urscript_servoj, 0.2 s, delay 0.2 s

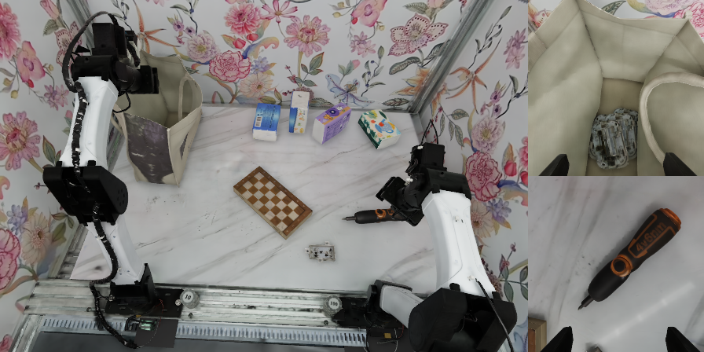R joints -10 66 59 -63 0 30, 240 -344 159, 34 -6 -94, -61 -77 -17, 68. L joints 5 112 126 -59 1 0, 508 346 310, 71 6 -70, 8 -100 0, 68. Camera -150 -14 859, 55 2 -83, 4 -100 0
servoj([-0.1753, 1.1484, 1.0319, -1.0994, 0.0028, 0.5258]) # right
rq_move(73) # right
servoj([0.0913, 1.9548, 2.1982, -1.0279, 0.0122, 0.0041]) # left
rq_move(72) # left

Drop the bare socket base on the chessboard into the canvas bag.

rq_move(71) # right
servoj([0.1284, 1.4743, 1.7488, -1.0496, -0.0012, -0.0012]) # left
rq_move(69) # left
